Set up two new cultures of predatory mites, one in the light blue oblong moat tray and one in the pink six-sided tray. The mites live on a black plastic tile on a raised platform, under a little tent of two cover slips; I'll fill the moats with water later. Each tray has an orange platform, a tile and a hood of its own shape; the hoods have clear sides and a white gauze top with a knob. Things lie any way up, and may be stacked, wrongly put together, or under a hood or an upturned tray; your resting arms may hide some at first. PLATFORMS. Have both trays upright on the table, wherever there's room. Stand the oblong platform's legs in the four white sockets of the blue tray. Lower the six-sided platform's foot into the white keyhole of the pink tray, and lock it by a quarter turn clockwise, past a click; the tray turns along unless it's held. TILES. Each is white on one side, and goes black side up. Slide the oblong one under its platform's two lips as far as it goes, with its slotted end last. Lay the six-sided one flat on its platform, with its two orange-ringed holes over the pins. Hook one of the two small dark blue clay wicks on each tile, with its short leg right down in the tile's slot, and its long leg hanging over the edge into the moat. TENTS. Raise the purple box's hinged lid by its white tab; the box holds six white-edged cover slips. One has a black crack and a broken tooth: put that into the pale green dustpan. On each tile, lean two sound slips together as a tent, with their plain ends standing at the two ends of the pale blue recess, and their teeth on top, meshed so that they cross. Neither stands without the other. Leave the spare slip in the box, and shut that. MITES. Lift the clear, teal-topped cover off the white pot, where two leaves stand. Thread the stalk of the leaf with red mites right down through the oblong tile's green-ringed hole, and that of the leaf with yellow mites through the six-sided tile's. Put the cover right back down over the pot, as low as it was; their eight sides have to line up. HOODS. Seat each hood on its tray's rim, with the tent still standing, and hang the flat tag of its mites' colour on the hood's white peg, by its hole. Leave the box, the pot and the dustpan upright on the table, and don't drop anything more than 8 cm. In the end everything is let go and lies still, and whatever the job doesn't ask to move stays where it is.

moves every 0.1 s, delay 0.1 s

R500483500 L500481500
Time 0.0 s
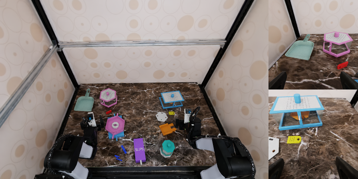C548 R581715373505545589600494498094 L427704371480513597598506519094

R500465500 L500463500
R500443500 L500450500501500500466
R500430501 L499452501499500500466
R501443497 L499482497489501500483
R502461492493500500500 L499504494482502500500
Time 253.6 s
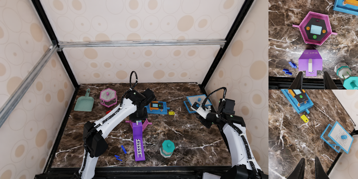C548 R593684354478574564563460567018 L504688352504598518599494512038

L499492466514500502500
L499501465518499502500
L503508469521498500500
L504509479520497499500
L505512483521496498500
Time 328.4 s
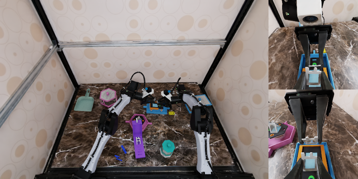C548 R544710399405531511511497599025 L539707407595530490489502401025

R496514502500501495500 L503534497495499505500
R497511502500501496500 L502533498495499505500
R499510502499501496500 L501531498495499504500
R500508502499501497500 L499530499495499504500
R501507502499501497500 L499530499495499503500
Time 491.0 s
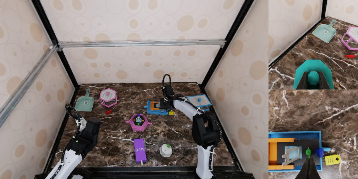C548 R553711401507584553599500488002 L423686344450549572581497559018

R509520496497501498500
R509521494495501497500
R509524492493501497500
R508527491493501497500
R508530492492501497500
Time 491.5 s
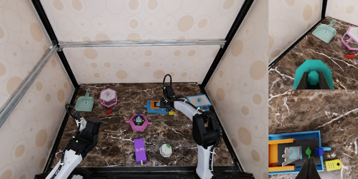C548 R554711403507582557599501487002 L423686344450549572581497559018

R508532491492500497500
R509533489491500496500
R509533487490500496500
R509533484489500496500
R509533483488500496500
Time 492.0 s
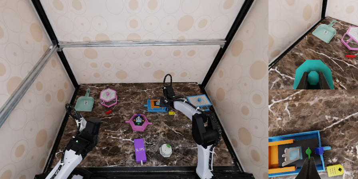C548 R554711406506579560599502486002 L423686344450549572581497559018

R509533482488500496500
R509533482487500495500
R509533482487500496500
R509533481487500496500
R509533481487500496500
R508533481487500495500
R509533481487500495500
R509533481487500495500
R509533481487500496500
R509533480487500496500
R500500500500500500500
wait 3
R500502499499500500514
R500501499499500500512
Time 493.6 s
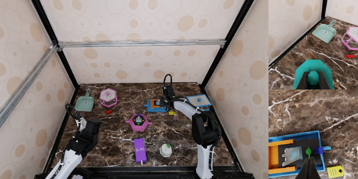C548 R554712407506579561599503486004 L423686344450549572581497559018

R500500499500500500508
R500493501
R499488504503500501500
R499487504504500501500
R499487504504500501500
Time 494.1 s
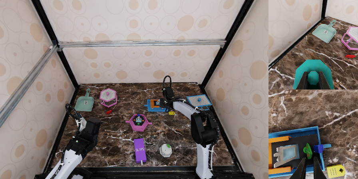C548 R554715405507581558599501486013 L423686344450549572581497559018

R499487504503500501500
R499487504503500501500
R499488504503500501500
R499488504503500501500
R499489504503500501500
R499491504
R499494503
R500498502
hold
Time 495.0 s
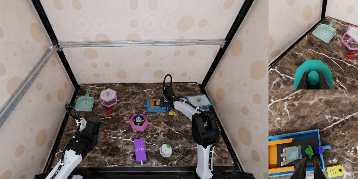C548 R554712406507580560599502486013 L423686344450549572581497559018

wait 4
R499497501
R498493502501500500500
R497489499
R497489495
R499484487
R501479482498500499500
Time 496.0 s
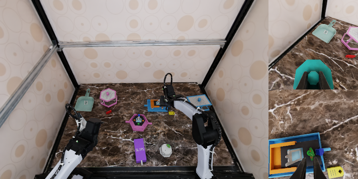C548 R554709407506578562599503486013 L423686344450549572581497559018

R507483485496498500500
R512492489495496501500
R521503497492491503500
R530508504490486504500
R531514507490483505500
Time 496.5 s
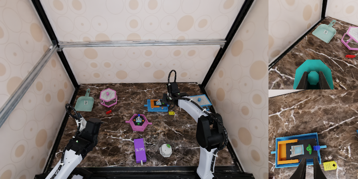C548 R558701406501578562599507489013 L423686344450549572581497559018

R524525507490481505500
R509547501489482504495
R499561495487484503495
R492557493489486502495
R489549493492490501495
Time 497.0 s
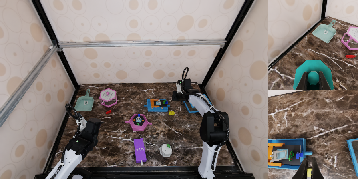C548 R570704410487581558599514502006 L423686344450549572581497559018

R487542494494493501495
R488539495495495500500
R489538495494496500500
R490538494494496500500
R489538493494496500500
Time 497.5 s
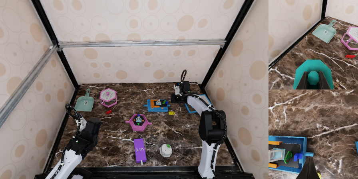C548 R569709410485580558599515505000 L423686344450549572581497559018

R488538492494496500500
R487538492493496500500
R488537492493496500500
R489534491493497500500
R491531491494497500500
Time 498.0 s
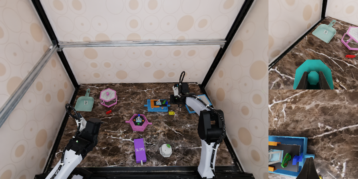C548 R567712410485580557599515506000 L423686344450549572581497559018

R492530491494497500500
R492529491493497500500
R492528491493497500500
R493525491494498499500
R496518492495498499500
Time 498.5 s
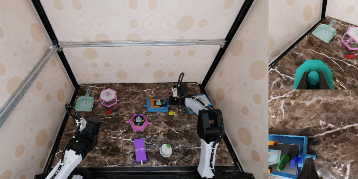C548 R566716410484582555599515507000 L423686344450549572581497559018

R498507496
hold
R502498500
R501498500
R501498500
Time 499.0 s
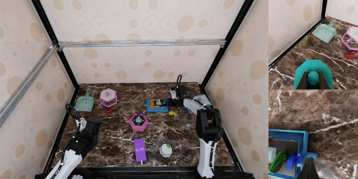C548 R565720408483584552599515508000 L423686344450549572581497559018

R501498500
R501498501
R501498501
R501498502
hold
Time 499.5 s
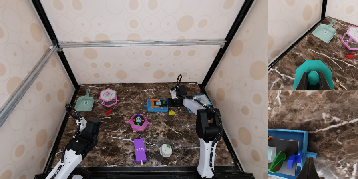C548 R565720408483584552599515508000 L423686344450549572581497559018

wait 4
R497499500501500501500
R495499501
R493498501
R491498501
R489498501
R487498501
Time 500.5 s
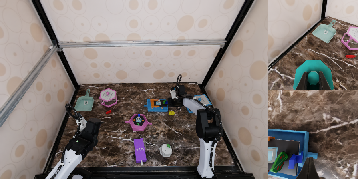C548 R564719408483584552599515508000 L423686344450549572581497559018

R488498502
R490499502
R492499502
R492500501
R492500502
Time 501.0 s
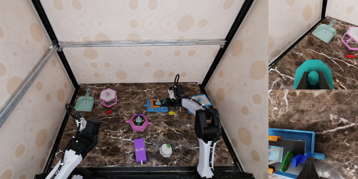C548 R561719408482583552598515510000 L423686344450549572581497559018

R492500502
R492499502
R492499502
R492499502
R492500502
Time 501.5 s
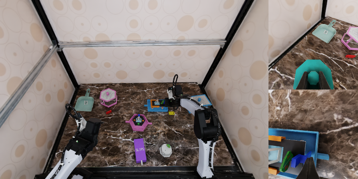C548 R558719408482583552598515510000 L423686344450549572581497559018

R494500502
R496500502
R497499502
R498499502
R498499502
R498499502
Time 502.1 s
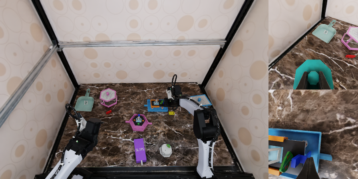C548 R557719408482584552598515510000 L423686344450549572581497559018

R498499502
R498499502
R499499502
R500499502
R500499502
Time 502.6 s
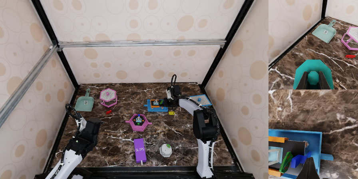C548 R557719408483583552599515508000 L423686344450549572581497559018

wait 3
R506498501
R511497501
R513486500
R512475499
R513466498
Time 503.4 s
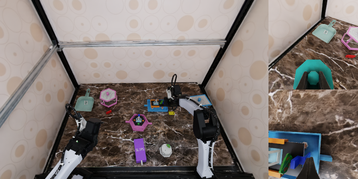C548 R557718409483583553599515507000 L423686344450549572581497559018

R511461496
R507467492500494499540
R503473490501491499540
R498477489502484499533
R495477491504479498510
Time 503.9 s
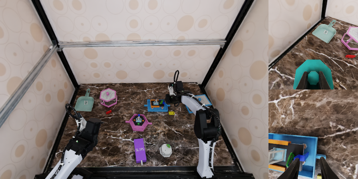C548 R559712410482583553598514510040 L423686344450549572581497559018

R492474492506474498505
R491473493507472498500
R490474493507471498500
R489476492507470497500
R489480491506469497500
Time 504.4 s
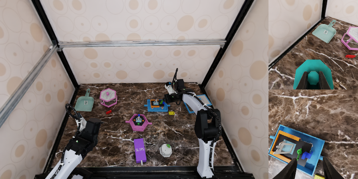C548 R556707409470580552592510538047 L423686344450549572581497559018

R489486489505469497500
R489493488503469497500
R490500487501470497500
R490504486500470497500
R489504484501469497500
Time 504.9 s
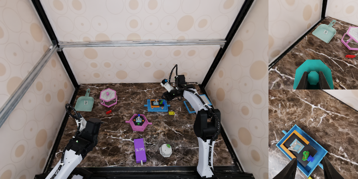C548 R552700409457577548574500567047 L423686344450549572581497559018

R489504483501469497500
R488505483501469497500
R488508483500469498500
R488512481500471498500
R492512480498477499500
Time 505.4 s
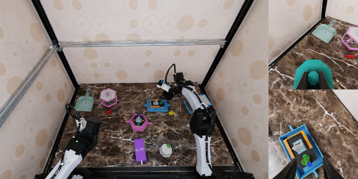C548 R549701409447577536545489589047 L423686344450549572581497559018

R494512479496481500500
R495510483497484500500
R495510484497485501500
R495511484496486501500
R494511484496487501500
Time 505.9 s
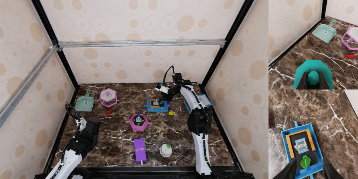C548 R549704407444578529530486594047 L423686344450549572581497559018

R495508484495490502500
R496506483494493502500
R496503485494495503500
R496502486495496503500
R496502486495497503500
